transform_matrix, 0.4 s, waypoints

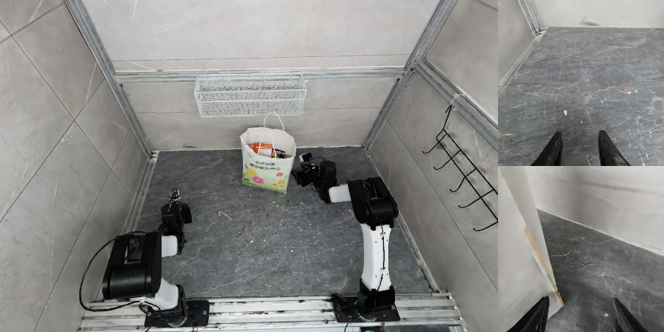R 563 -167 59, 79 51 -34, 55 -84 2, 60. L 371 352 76, 86 17 -48, 16 -99 -5, 33. Camera -112 70 903, 64 -1 -77, -2 -100 -1
right matrix: 0.279 0.547 0.789 0.563 0.200 -0.837 0.510 -0.167 0.939 0.015 -0.343 0.059; gripper: 0.060
left matrix: 0.481 0.164 0.861 0.371 0.040 -0.985 0.166 0.352 0.876 -0.045 -0.481 0.076; gripper: 0.033

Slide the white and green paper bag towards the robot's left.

right matrix: 0.297 0.566 0.769 0.578 0.199 -0.825 0.530 -0.095 0.934 -0.004 -0.358 0.052
left matrix: 0.486 0.156 0.860 0.374 0.036 -0.987 0.158 0.351 0.873 -0.046 -0.485 0.082; gripper: 0.032
